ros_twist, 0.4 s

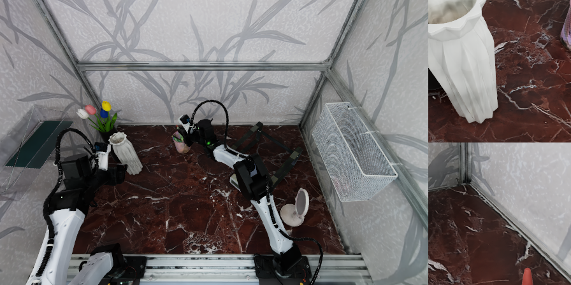R 551 111 170, 57 80 -18, 82 -57 9, 12. L 298 322 238, 81 -7 -58, -8 -100 0, 75. Camera -119 -54 885, 64 0 -77, 0 -100 0

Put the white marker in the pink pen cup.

right_twist: {linear: {x: -0.001, y: -0.001, z: -0.002}, angular: {x: -0.01, y: 0.01, z: 0.00}}
right_gripper: {position: 0.028}
left_twist: {linear: {x: 0.000, y: 0.000, z: 0.000}, angular: {x: 0.00, y: 0.00, z: 0.00}}
left_gripper: {position: 0.075}
